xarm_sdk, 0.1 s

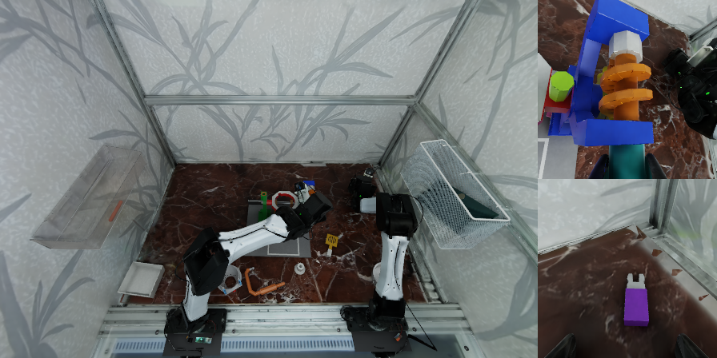R 582 -424 21, 80 -46 -40, -50 -87 0, 72. L 328 -111 193, 68 -38 -63, -2 -86 50, 23. Camera -111 61 894, 64 -1 -77, -1 -100 0
right.set_servo_cartesian([582.4, -423.8, 21.1, 179.7, -66.6, -29.7])
right.set_gripper_position(654)
left.set_servo_cartesian([328.2, -110.6, 193.3, 141.2, -36.6, 24.3])
left.set_gripper_position(213)

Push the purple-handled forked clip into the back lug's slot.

right.set_servo_cartesian([584.2, -428.1, 24.9, 179.0, -67.9, -29.7])
left.set_servo_cartesian([333.1, -110.8, 190.8, 141.6, -38.1, 24.2])
left.set_gripper_position(0)
